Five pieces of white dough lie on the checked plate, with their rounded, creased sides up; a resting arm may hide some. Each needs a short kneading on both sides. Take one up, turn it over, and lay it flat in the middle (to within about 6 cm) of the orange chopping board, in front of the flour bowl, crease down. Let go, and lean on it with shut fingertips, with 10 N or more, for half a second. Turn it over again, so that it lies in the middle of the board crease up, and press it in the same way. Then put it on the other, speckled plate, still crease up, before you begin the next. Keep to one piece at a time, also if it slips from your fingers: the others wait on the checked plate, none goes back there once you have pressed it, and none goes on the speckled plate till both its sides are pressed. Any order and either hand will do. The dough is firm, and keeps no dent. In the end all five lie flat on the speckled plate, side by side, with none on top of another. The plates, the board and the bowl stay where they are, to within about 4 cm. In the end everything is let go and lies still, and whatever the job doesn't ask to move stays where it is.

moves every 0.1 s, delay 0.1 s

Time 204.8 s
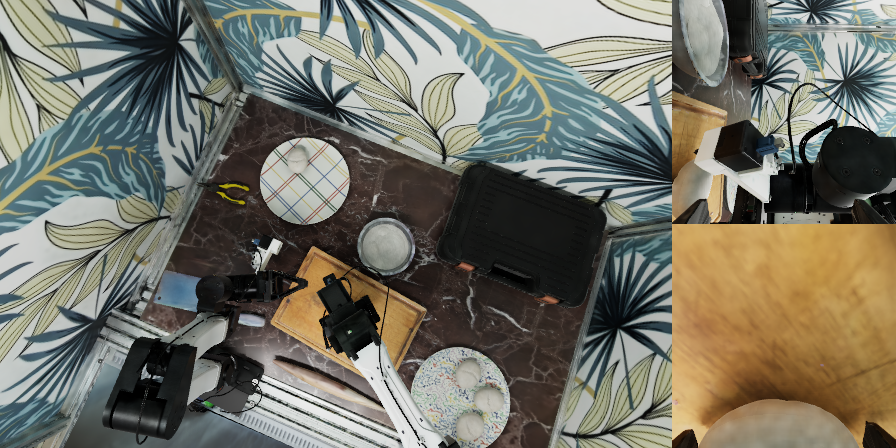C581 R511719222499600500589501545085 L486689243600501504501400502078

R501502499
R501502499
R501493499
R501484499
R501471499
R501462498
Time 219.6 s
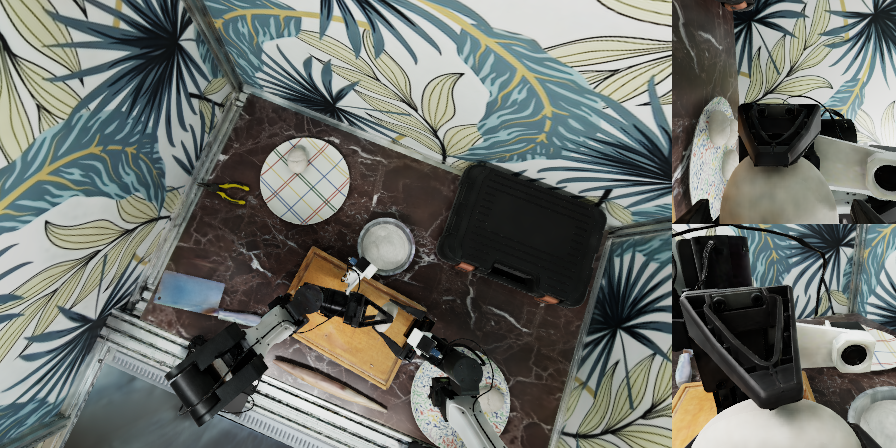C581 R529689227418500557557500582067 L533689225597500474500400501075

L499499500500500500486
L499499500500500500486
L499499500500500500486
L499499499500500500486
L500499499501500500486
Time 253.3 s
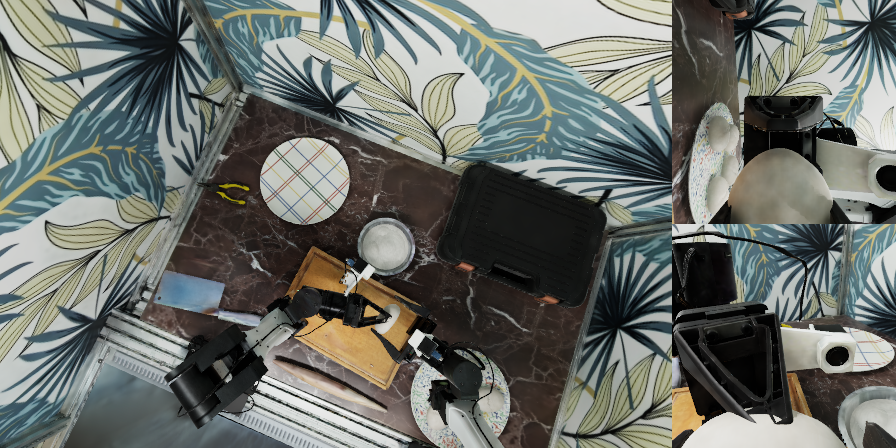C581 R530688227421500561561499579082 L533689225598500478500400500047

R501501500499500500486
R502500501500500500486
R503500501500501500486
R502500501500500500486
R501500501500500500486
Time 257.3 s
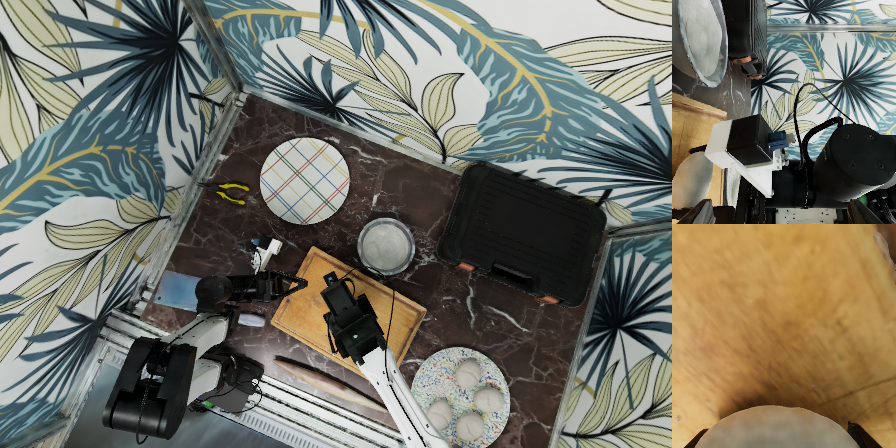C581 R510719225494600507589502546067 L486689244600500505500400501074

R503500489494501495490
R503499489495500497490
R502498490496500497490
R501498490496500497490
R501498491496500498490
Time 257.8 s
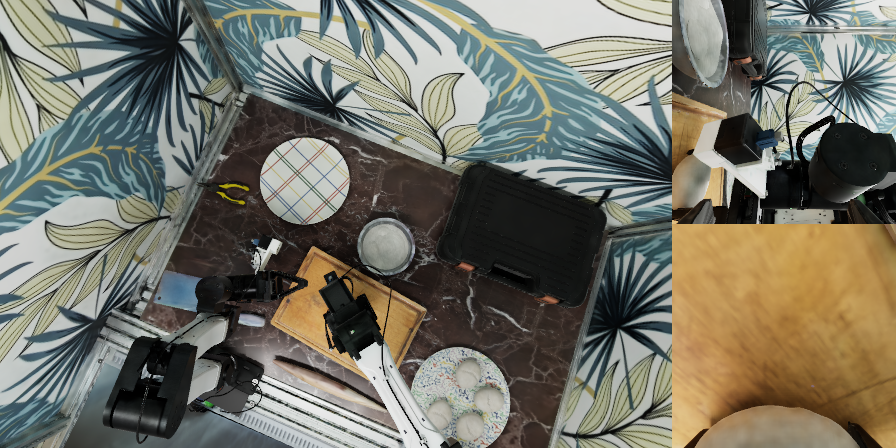C581 R511720224497600504590501544067 L486689244600500505500400501074

R500499492497500498490
R500500495
R500500497
hold
hold
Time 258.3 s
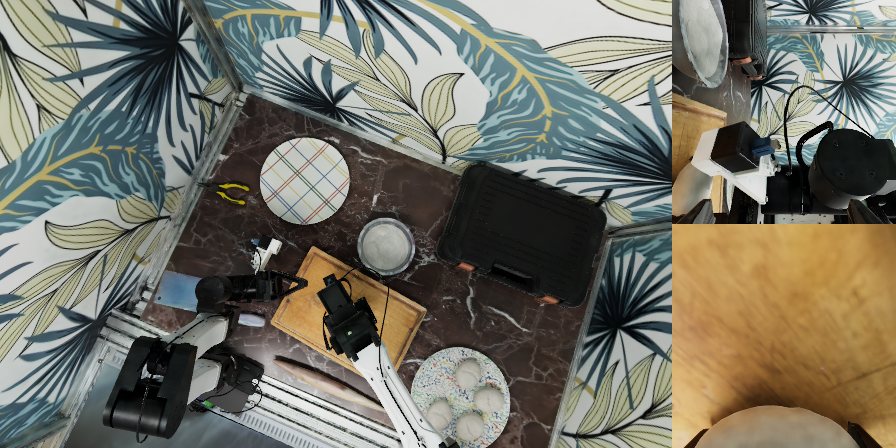C581 R511719222499600500590501544067 L486689244600500505500400501074

hold
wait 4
R500500501500500500520
R500500502500500500520
R500500501500500500515
R501502499
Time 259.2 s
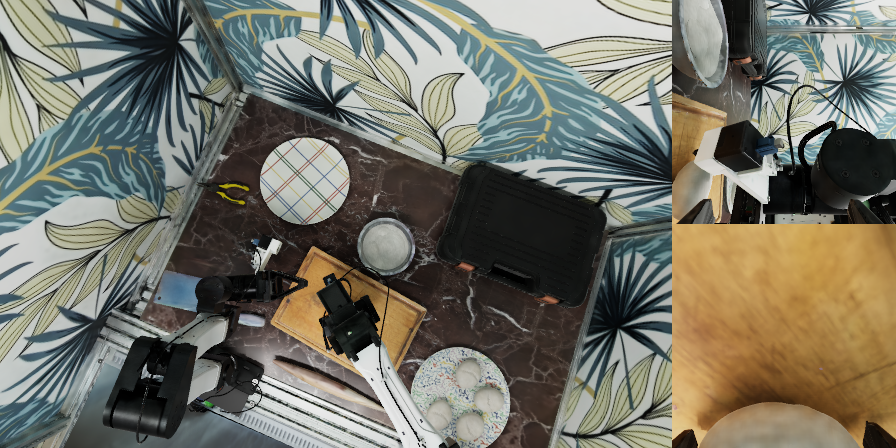C581 R511719223498600502590501544085 L486689244600500505500400501074

R502503498
R502503498
R502494498
R502485498
R502471497
R502462497
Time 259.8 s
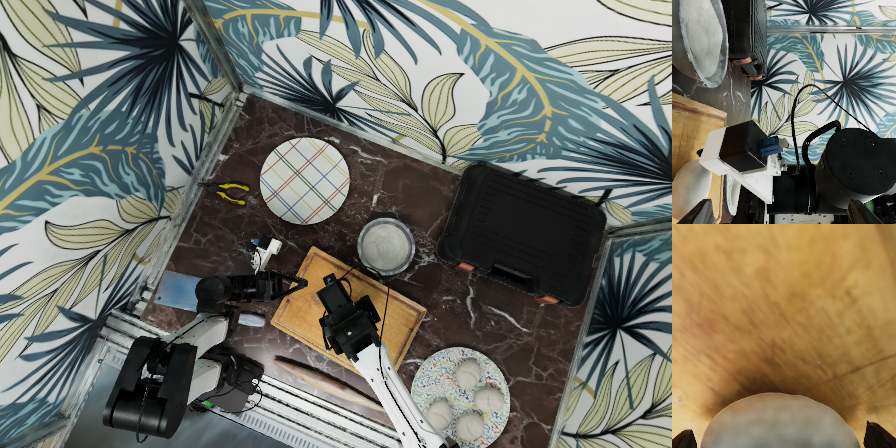C581 R511717222499600501590501544086 L486689244600500505500400501074

R503470495
R503480494
R503488494
R502490496
R500489499
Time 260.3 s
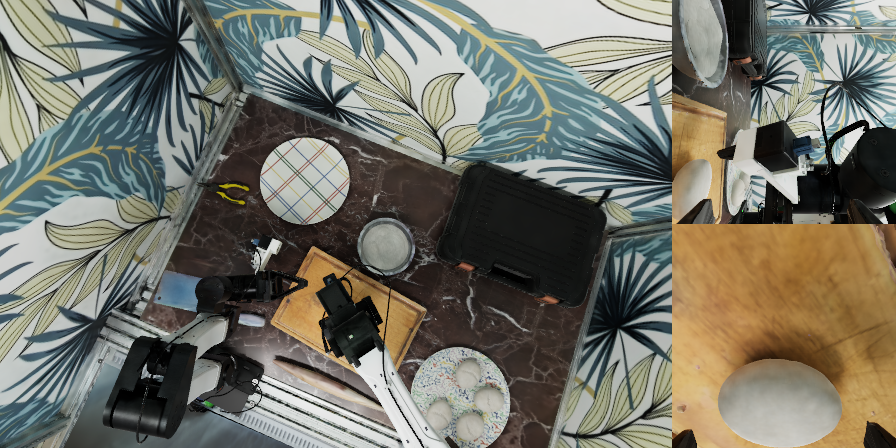C581 R511711222500600499590500544086 L486689244600500505500400501074

R499489500
R499490500
R499490501
R499491501
R499492501
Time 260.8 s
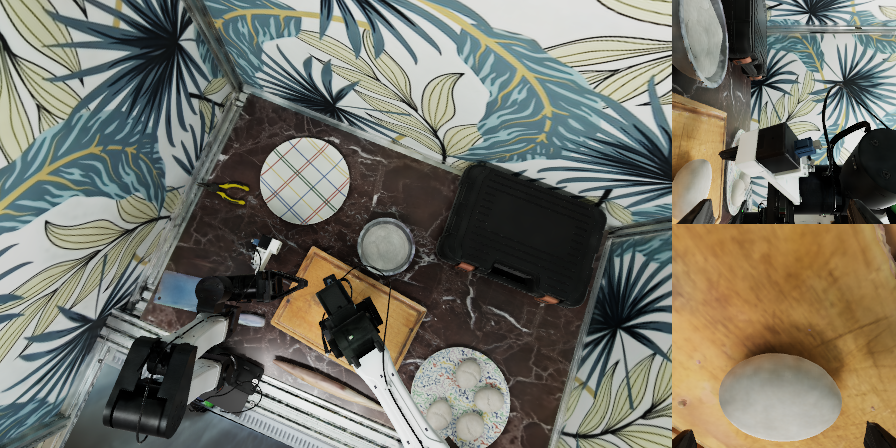C581 R512710221500600499590500544086 L486689244600500505500400501074

R499495501
hold
hold
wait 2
R500502500499500500493
R501504500499500500493
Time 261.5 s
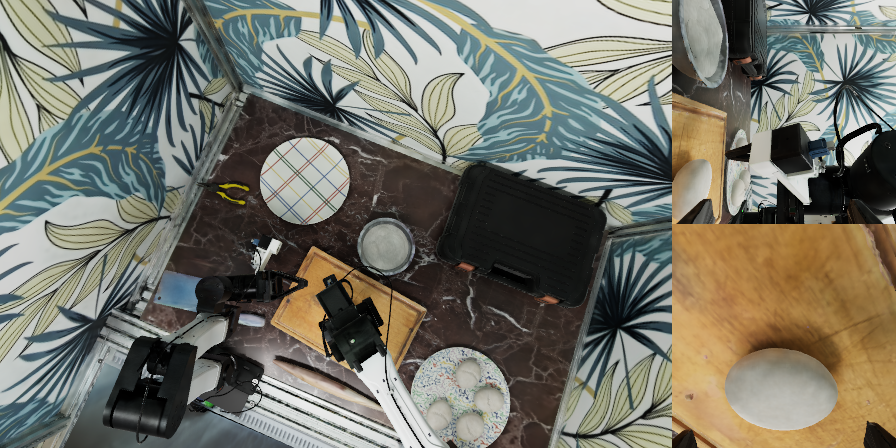C581 R511708222499600500590501544085 L486689244600500505500400501074

R501505500499500500486
R501507500499500500486
R501508500499500500486
R502510500499500500486
R502517500499500500486
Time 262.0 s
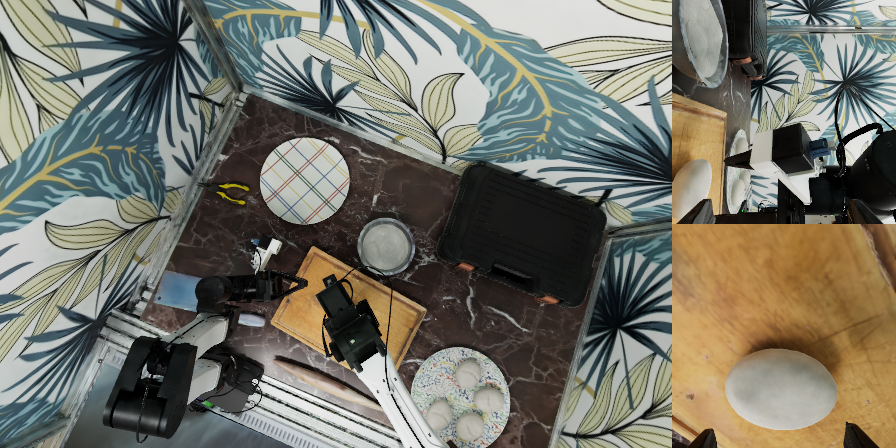C581 R511708222499600501590501544059 L486689244600500505500400501074

R502524500499500500486
R505534495495500498486
R506539493493500496486
R509544489490500494486
R511552485487500493486
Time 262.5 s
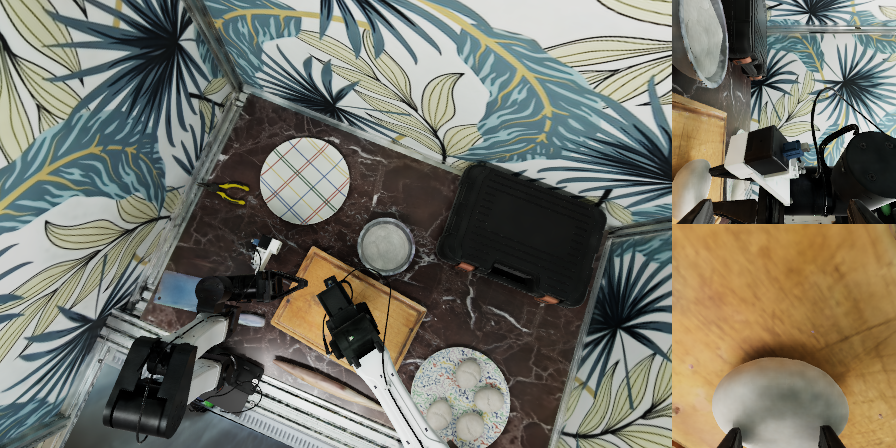C581 R512713221501600499590500544036 L486689244600500505500400501074

R512555482485500492486
R511559478483500493486
R510559478483500493486
R509559477483500493489
R509559477483500493491
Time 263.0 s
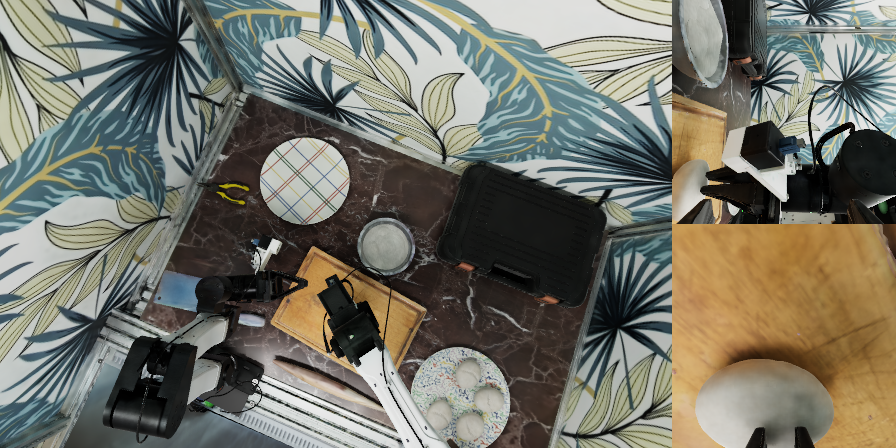C581 R513714221503600500590497544012 L486689244600500505500400501074

R509559477483500494494
R509559477483500494500
R508559477483500494500
R504544483487500497500
R500530490491499499500
R497515496496499502500
R493501501500499504500
R494490501500500504500
R494479501499500504500
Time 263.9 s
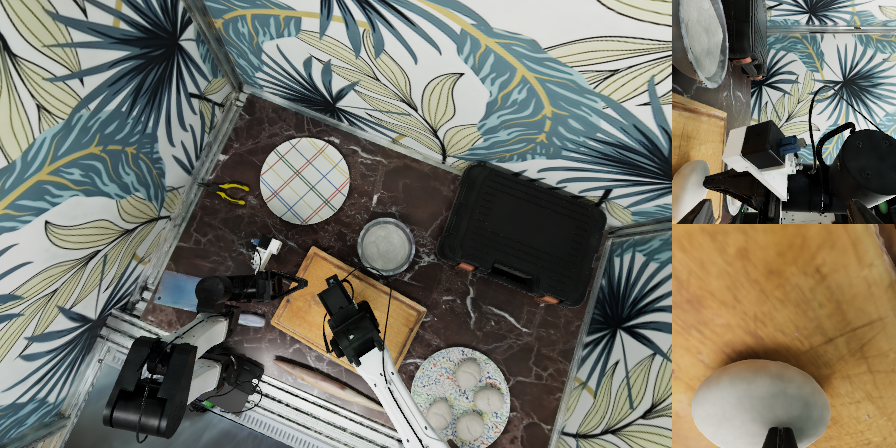C581 R513713222503600501590497544000 L486689244600500505500400501074

R495481500499499504500
R497490497498499502500
R501502492496499500500
R501505493496499500500
R500505495496499501500
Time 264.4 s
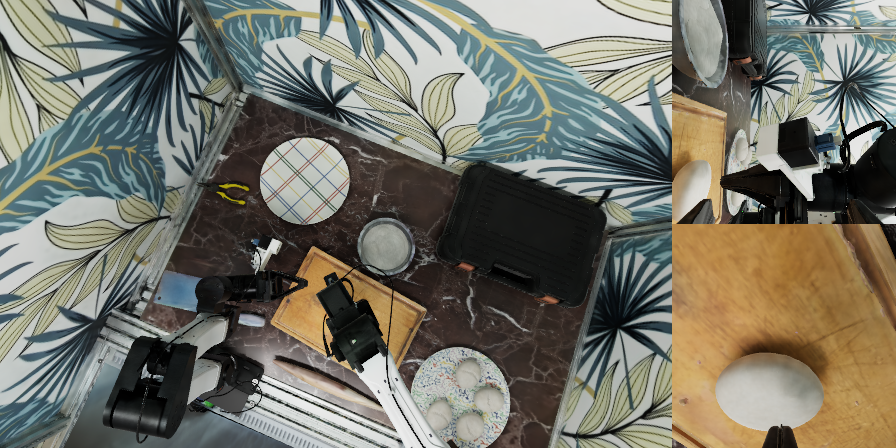C581 R512707223501600503590498544000 L486689244600500505500400501074

R499505495497499501500
R499504496497499501500
R500505497
R501504498
R501504499
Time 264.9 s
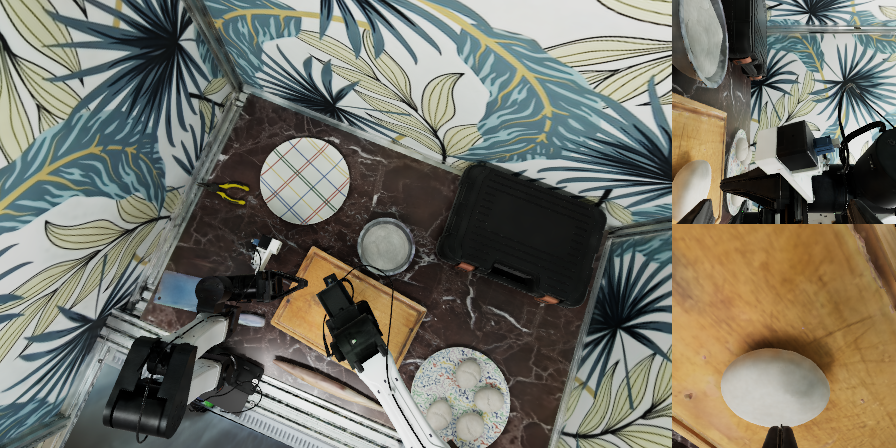C581 R512707222499600501589500545000 L486689244600500505500400501074

R501504499
R502504499
R502504499
R501503500
R501502501
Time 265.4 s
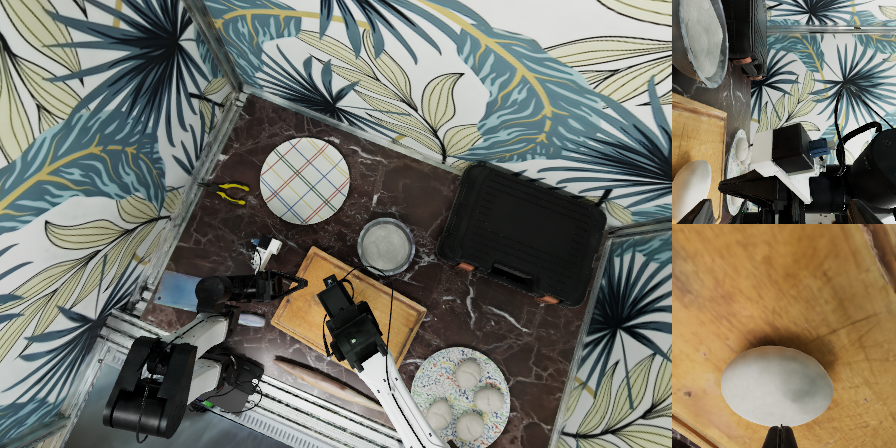C581 R512708221499600500589501545000 L486689244600500505500400501074

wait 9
R499504501500501500540
R499506501500501500540
R499508501500500500540
R499510501500500500540
R498510501500501500540
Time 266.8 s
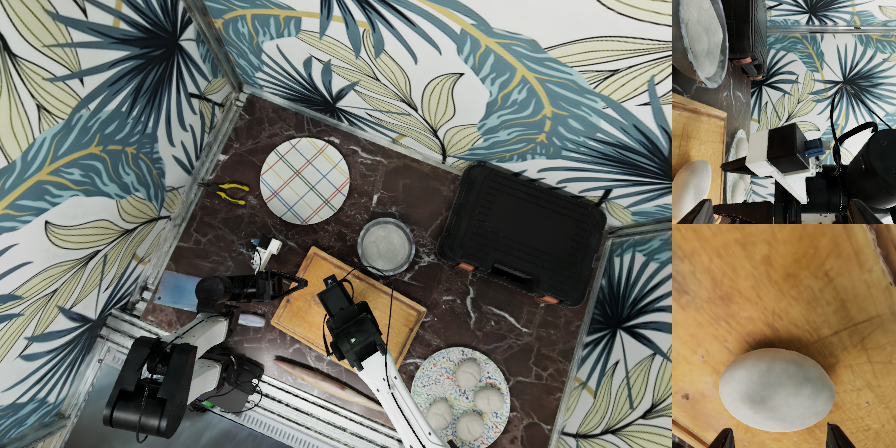C581 R512709221499600500589501545065 L486689244600500505500400501074

R498510501500501500525
R498513501500501500509
R499516501
R499517502
R499515503
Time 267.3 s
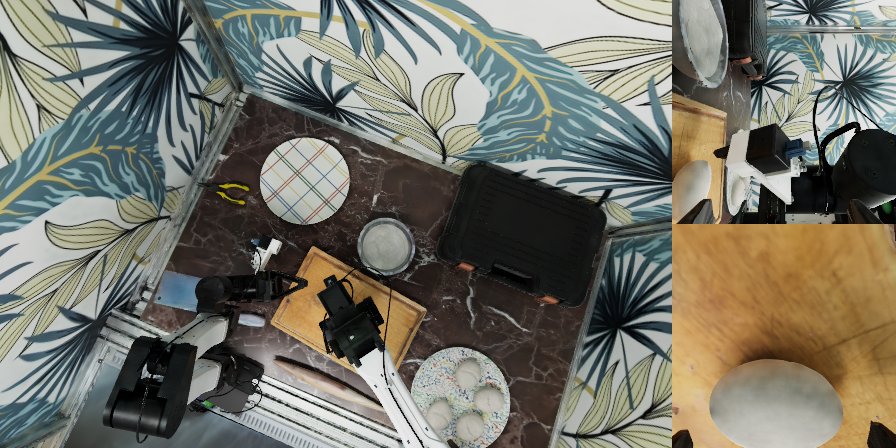C581 R512714221500600499589500545089 L486689244600500505500400501074

R498512503
R498511503
R498510502
R498511502
R499509502
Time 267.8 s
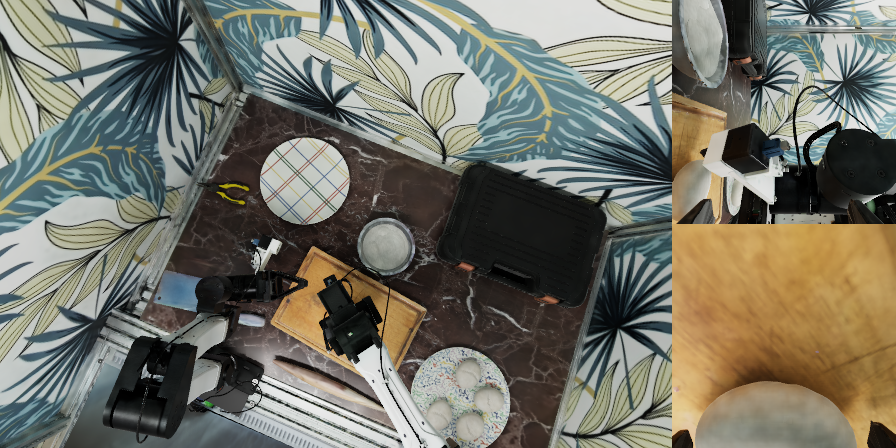C581 R512718221500600499589500545089 L486689244600500505500400501074

R499506502
R499504501
R499502501
R500502500
hold
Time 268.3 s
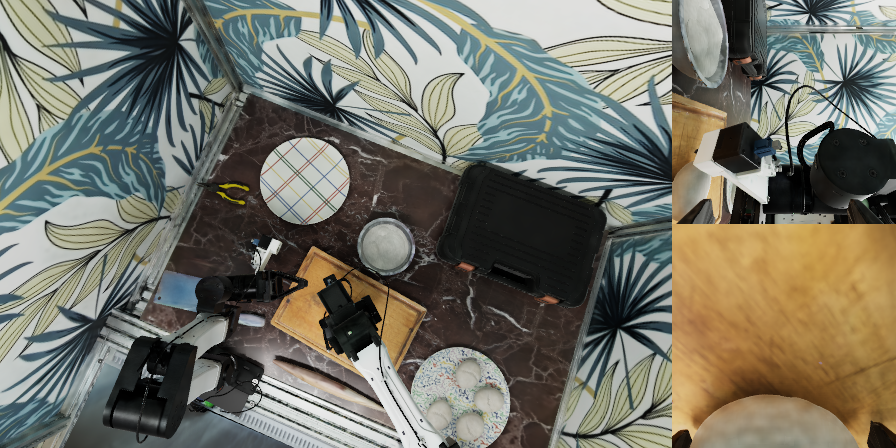C581 R511719222500600500589500545089 L486689244600500505500400501074

hold
hold
hold
R500501500500500500493 L500500500501500500510
R500501500500500500493 L500500500501500500510
R500500500500500500486 L500500500500500500506
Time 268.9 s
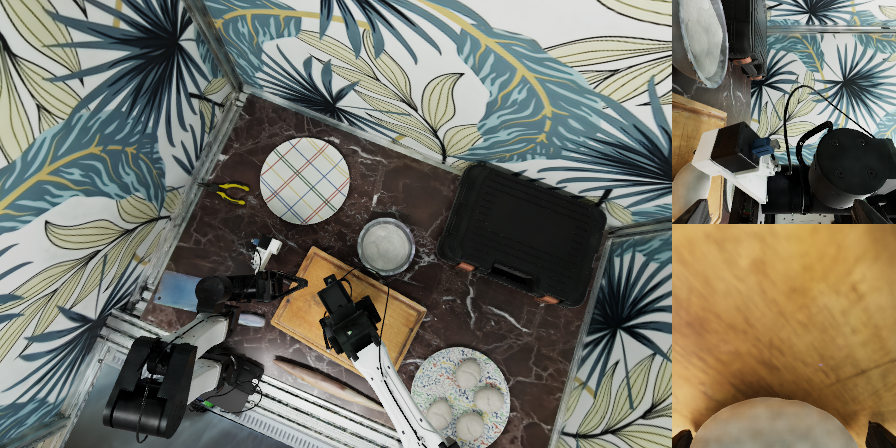C581 R511719222500600500590500545084 L486689244600500505500400501083

R500500500500500500486
R500500500500500500486
R500500500500500500486
R500485501507498505486
R499471501513496510486
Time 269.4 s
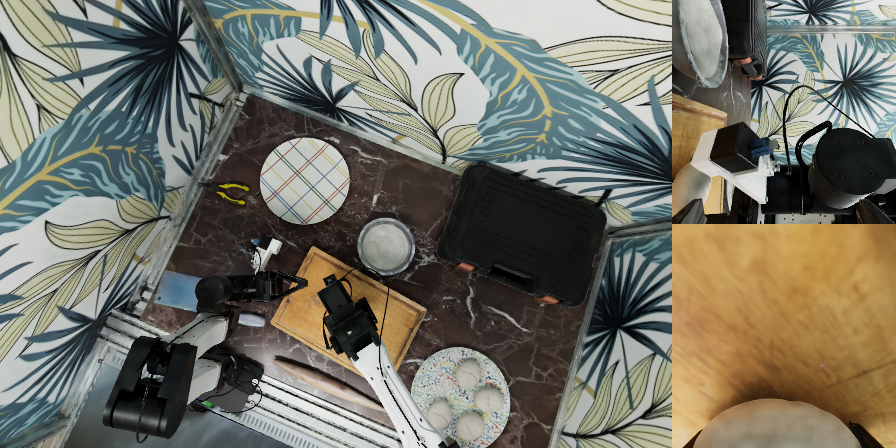C581 R511720222499600500590501545068 L486689244600500505500400501084

R500464503519494515486
R497459507523492519493
R495457516527491522493
R494456521529491524493
R494456524531491525490
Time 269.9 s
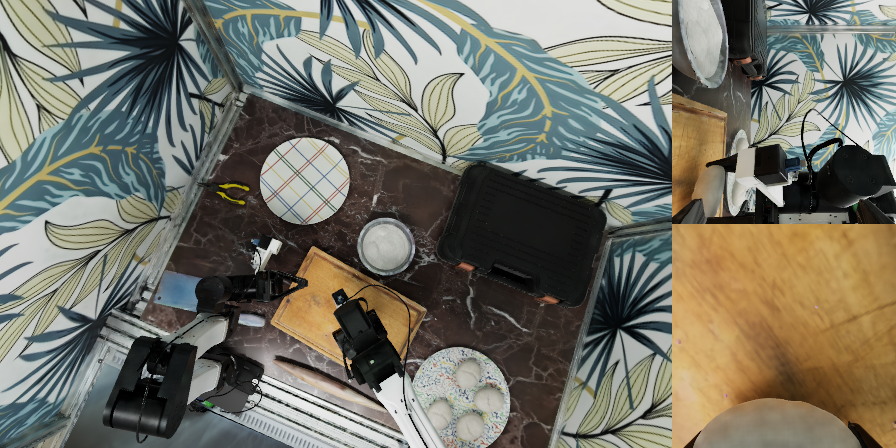C581 R515715217484597515586506550067 L486689244600500505500400501084

R494456524531490525490
R494455524532490525490
R494453526533490525490
R495452525534489525490
R496450525535489525490
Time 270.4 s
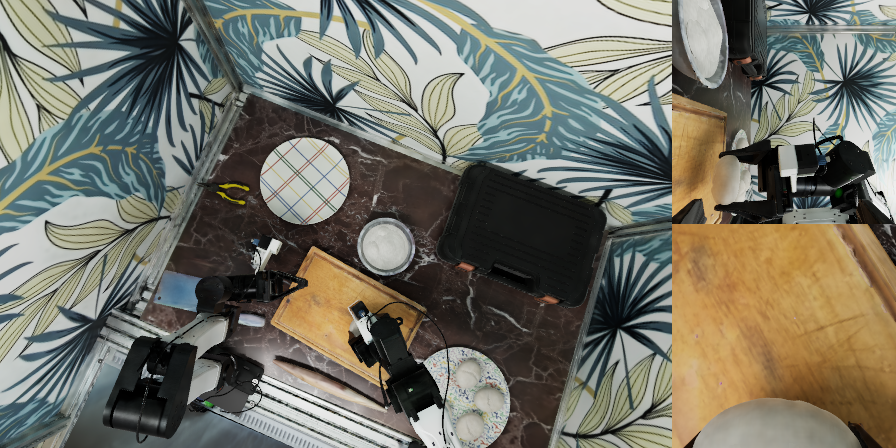C581 R520711218461585536581513558067 L486689244600500505500400501084

R497448524536489525490
R497447523536488524490
R497445522537488524490 L511500495500504500500
R498443521538488524490 L523500489500508500500
R500442519539488524490 L532500485500510500500
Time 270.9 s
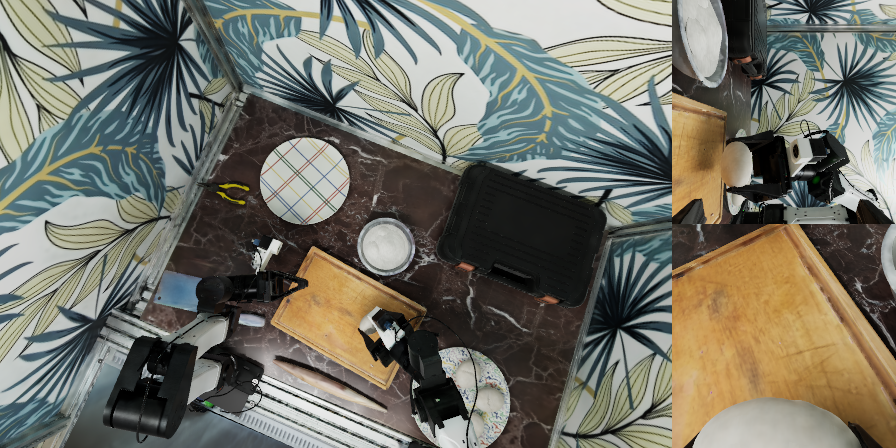C581 R524709221442565550574516565067 L488689242600500503500400501084

R501440517540487524490 L535499486501510500500
R501439516540487523490 L534498489501509500500
R501443513539487522490 L535498490501508500500
R500448508534488519490 L535499490501508500500
R499450505531490516490 L535500489501508500500
